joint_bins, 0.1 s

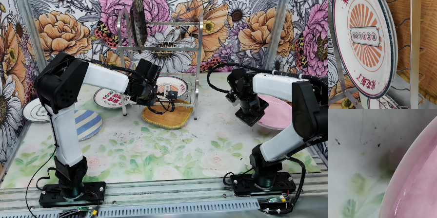R joints 14 63 40 -53 28 -21, 214 -333 106, 31 -41 -86, 43 -74 51, 6. L joints -43 95 58 -4 -18 73, 366 42 137, 73 -25 -63, -61 18 -77, 21. Camera -556 42 763, 79 -4 -61, -6 -100 -1

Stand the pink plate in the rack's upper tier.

132 126 136 121 124 131 0 131 125 128 123 131 121 61
